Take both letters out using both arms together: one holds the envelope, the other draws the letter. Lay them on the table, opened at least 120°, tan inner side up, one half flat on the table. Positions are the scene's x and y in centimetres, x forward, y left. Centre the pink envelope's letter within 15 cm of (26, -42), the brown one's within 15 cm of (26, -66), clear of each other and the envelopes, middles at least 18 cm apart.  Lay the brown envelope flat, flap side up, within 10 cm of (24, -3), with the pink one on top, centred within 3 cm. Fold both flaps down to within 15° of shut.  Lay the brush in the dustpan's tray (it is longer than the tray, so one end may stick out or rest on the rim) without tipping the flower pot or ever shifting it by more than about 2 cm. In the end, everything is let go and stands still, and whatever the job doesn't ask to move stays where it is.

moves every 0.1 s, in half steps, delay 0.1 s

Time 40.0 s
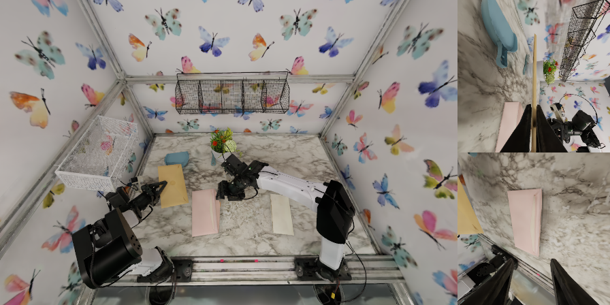C551 R495674330452587496587549511054 L429670347556521580524403508005

R509534489499496480500 L506512495
R509534489497496481500 L503506495
R511530488497496481500 L503504495
R514526488497498484500 L503504495
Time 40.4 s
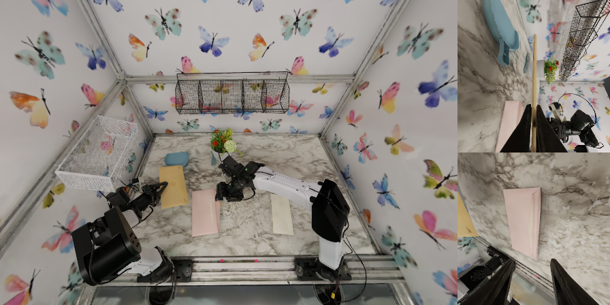C551 R494676330455589496588545512054 L429671347557521580522403509005

R515520490497498487500 L505504496
R517518489498498488500
R517518489498498488500
R517518489498498488500
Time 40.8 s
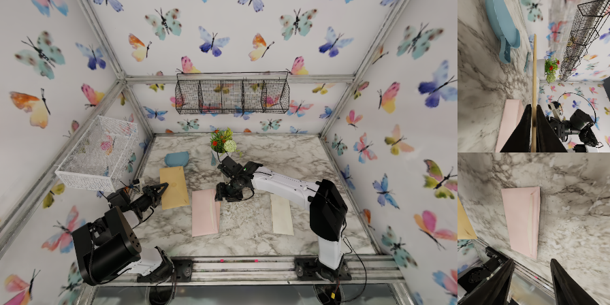C551 R494677330456590496589544512054 L430672346557521580521403511005

R515516490497498490500 L498496501
R511514491496500493500
R508512494498500494500
R505506496
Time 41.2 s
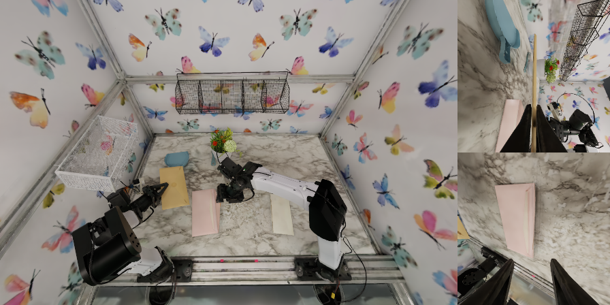C551 R496679329460591495591540513054 L430672346557521580521403510005

R502504499
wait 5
R493518498
R486536499500502497500
R479552497499502496495
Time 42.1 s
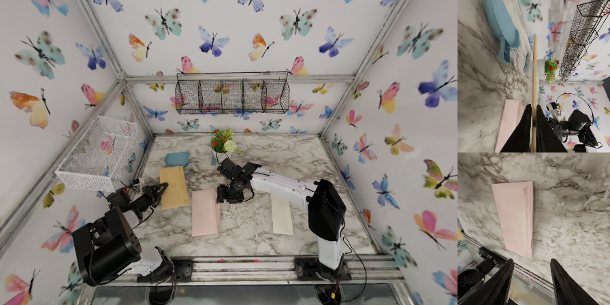C551 R496680328461592495591539513054 L430671346557521580521403510005

R472560498502502496495
R473554499502504499494
R474544503
R480524507504506502500
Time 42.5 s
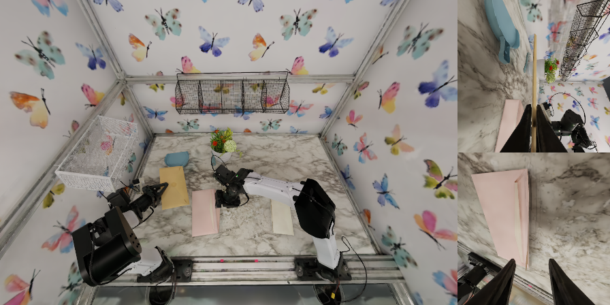C551 R492690327465593493592536514048 L430671346557521580521403510005

R484518509504506502500
R484514506
R487510506503504503460
R490506503500504503460
